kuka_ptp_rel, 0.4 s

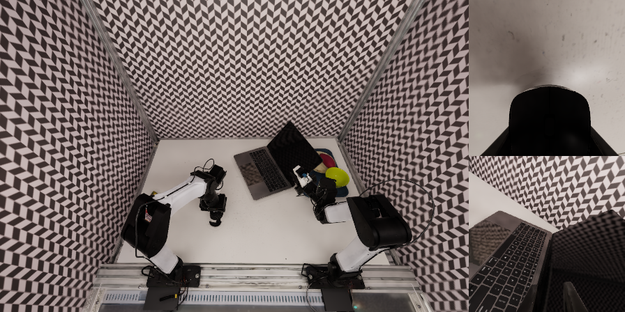R joints 6 96 24 62 -21 -25, 398 -203 128, 88 45 -18, 48 -80 36, 22. L joints -28 94 62 -54 7 -22, 249 151 62, -2 -13 -99, -10 -99 13, 58. Camera -105 48 874, 63 3 -78, 1 -100 -3

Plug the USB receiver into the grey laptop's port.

R: PTP_REL {A1 1.86, A2 3.10, A3 4.14, A4 -1.29, A5 -8.90, A6 -12.03}
R: GRIP(21.3)
L: PTP_REL {A1 4.72, A2 -2.86, A3 -4.00, A4 8.92, A5 12.97, A6 -3.68}
L: GRIP(17.3)
